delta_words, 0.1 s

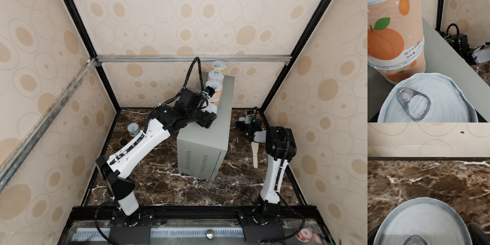R 438 832 710, 2 47 88, 100 0 -2, 92. L 109 481 467, 61 51 61, 71 0 -71, 74. Camera 872, 1 76 65, 100 -1 0

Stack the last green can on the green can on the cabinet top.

R right 0 close 3 L right 0 tipaway 0 close 12
